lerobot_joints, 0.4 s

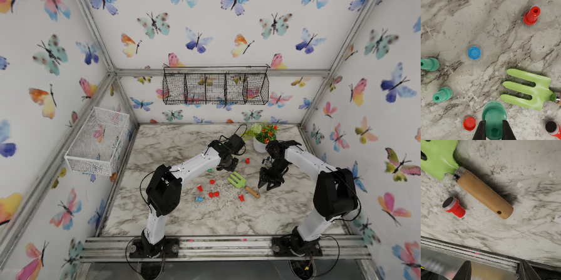R joints 13 98 73 -77 -20 16, 233 -190 103, -28 30 -91, -14 -95 -27, 42. L joints -47 114 100 -54 -8 -17, 332 -21 142, 36 -18 -91, -49 -87 -2, 16. Camera -128 75 887, 64 -1 -77, -1 -100 1
{"right_j1.pos": 13.2, "right_j2.pos": 98.5, "right_j3.pos": 72.7, "right_j4.pos": -77.1, "right_j5.pos": -20.1, "right_j6.pos": 16.0, "right_grip.pos": 45, "left_j1.pos": -47.3, "left_j2.pos": 113.5, "left_j3.pos": 99.8, "left_j4.pos": -53.9, "left_j5.pos": -8.1, "left_j6.pos": -16.9, "left_grip.pos": 17}

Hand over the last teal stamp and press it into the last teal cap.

{"right_j1.pos": 15.9, "right_j2.pos": 98.6, "right_j3.pos": 73.0, "right_j4.pos": -75.8, "right_j5.pos": -18.5, "right_j6.pos": 18.1, "right_grip.pos": 45, "left_j1.pos": -39.3, "left_j2.pos": 122.2, "left_j3.pos": 115.1, "left_j4.pos": -60.6, "left_j5.pos": -2.5, "left_j6.pos": -6.4, "left_grip.pos": 0}
